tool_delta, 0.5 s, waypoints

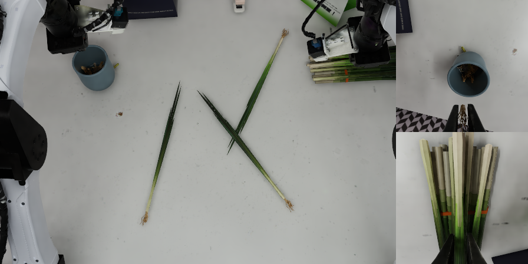R 295 829 474, 6 99 9, -7 -9 99, 11. L -277 736 472, 1 99 13, 15 13 -98, 13. Camera 876, -5 93 35, 100 6 0

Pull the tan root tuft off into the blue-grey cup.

R499502482496500500506 L499509562485497500497
